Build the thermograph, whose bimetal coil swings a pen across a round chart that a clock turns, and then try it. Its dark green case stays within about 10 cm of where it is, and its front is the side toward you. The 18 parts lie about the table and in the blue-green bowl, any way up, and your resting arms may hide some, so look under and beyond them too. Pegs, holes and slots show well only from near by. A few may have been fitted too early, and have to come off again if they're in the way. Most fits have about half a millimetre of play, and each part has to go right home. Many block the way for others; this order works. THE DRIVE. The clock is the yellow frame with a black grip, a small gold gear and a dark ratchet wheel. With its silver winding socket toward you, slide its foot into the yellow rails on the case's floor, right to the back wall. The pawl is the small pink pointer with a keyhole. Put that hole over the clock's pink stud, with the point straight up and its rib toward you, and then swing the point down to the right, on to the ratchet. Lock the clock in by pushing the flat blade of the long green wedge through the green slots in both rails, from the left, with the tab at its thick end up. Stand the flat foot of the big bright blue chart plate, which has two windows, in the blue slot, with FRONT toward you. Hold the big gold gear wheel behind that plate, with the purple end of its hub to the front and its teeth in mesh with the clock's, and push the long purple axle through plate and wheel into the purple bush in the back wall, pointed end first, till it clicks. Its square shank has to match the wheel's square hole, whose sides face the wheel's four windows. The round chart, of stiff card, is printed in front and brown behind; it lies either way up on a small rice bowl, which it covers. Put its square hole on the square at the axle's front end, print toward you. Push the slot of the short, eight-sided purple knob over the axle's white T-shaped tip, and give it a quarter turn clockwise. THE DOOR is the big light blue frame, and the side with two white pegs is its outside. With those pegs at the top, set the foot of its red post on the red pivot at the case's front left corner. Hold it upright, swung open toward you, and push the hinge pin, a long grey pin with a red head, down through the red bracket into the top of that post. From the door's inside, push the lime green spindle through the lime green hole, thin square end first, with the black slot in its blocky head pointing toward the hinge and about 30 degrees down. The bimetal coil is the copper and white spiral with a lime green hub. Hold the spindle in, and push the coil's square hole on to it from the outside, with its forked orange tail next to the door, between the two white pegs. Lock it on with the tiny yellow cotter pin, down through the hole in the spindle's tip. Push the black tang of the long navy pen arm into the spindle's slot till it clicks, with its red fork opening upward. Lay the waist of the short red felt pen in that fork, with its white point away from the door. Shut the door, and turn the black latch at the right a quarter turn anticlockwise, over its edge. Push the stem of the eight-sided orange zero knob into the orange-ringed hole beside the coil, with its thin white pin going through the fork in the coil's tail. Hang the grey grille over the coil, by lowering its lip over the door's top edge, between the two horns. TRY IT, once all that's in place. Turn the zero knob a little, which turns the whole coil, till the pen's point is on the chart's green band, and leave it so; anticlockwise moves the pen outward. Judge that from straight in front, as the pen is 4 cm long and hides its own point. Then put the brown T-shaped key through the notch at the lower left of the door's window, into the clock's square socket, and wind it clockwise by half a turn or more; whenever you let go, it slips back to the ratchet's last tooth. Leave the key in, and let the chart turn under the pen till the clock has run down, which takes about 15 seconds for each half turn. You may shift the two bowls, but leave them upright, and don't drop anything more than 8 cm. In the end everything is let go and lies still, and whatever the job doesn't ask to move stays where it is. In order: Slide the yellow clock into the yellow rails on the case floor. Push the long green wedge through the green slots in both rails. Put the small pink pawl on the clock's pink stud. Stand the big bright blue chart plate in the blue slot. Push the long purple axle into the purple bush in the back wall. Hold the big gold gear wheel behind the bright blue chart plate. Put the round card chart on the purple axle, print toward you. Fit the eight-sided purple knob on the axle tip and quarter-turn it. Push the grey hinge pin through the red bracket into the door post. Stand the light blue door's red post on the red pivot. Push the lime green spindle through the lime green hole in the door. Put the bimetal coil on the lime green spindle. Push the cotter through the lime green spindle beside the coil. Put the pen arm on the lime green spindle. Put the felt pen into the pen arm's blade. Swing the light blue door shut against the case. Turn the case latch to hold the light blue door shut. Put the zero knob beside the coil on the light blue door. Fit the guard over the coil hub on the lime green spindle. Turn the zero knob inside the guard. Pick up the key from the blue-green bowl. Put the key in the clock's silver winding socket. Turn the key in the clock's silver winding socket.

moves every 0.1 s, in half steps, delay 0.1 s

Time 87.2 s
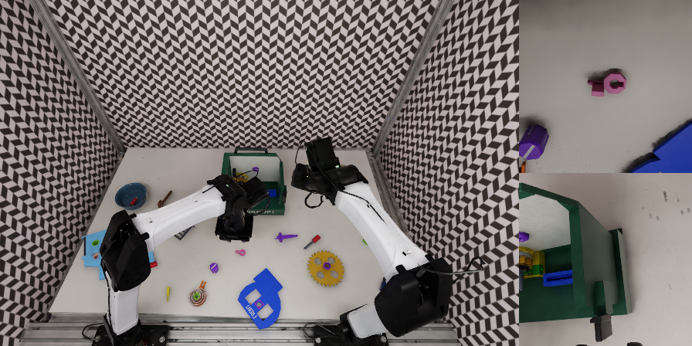C550 R529658376481576562595530492020 L482688338502600499600498495036

L497502503
hold
hold
hold
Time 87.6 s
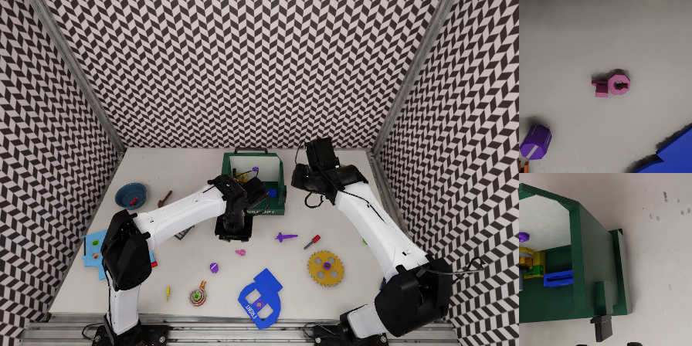C550 R529658376481576562595531492020 L482689339500600499600500495036

hold
L510526512505504493500
L521552524509508489500
L520554523509510489500
